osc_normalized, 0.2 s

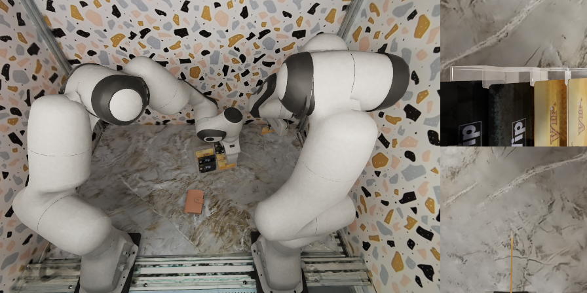R 504 -344 174, 5 -2 -100, 94 33 4, 1. L 428 -123 104, 25 7 -97, -93 -24 -26, 48. Camera -208 -72 868, 65 -3 -76, -2 -100 2

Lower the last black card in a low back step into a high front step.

[0.000, 0.000, 0.000, 0.000, 0.000, 0.000, 1.00, 0.001, -0.005, -0.013, 0.000, 0.000, 0.000, -0.43]
